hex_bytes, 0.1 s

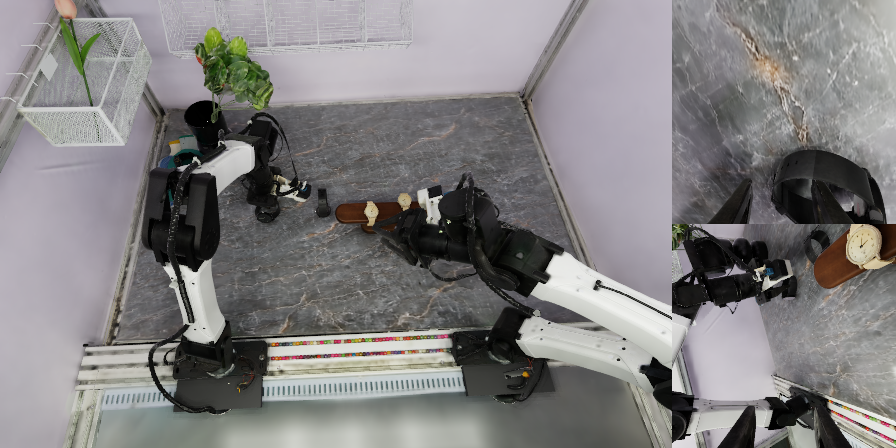R 76 622 299, -77 51 39, 45 86 -24, 40. L -191 814 495, 1 99 12, -15 12 -98, 39. Camera 841, -2 89 46, 100 2 0

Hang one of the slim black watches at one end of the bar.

800800800800800800926800800800800800800913
